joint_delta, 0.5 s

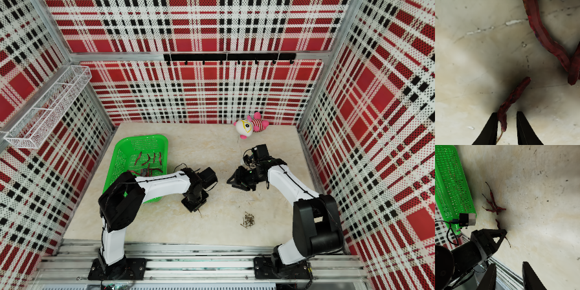R joints 12 86 57 -40 -41 30, 292 -131 128, 13 69 -71, -13 -70 -70, 26. L joints -50 115 78 -51 -1 -95, 240 24 14, 2 0 -100, 70 -71 2, 19. Camera -127 -70 878, 64 0 -77, 0 -100 0

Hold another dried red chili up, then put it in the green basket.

R500500500499500500501 L500500500496500501499
